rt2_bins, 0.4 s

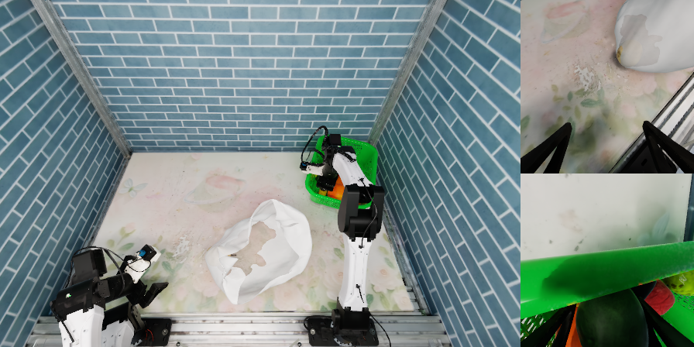R 531 -335 63, 31 -7 -95, 89 -34 31, 79. L 134 251 112, 50 -44 -74, -66 -75 0, 94. Camera -115 -55 880, 64 -1 -77, 0 -100 1

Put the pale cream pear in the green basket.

0 128 128 128 128 128 128 41 128 128 128 128 128 128 0
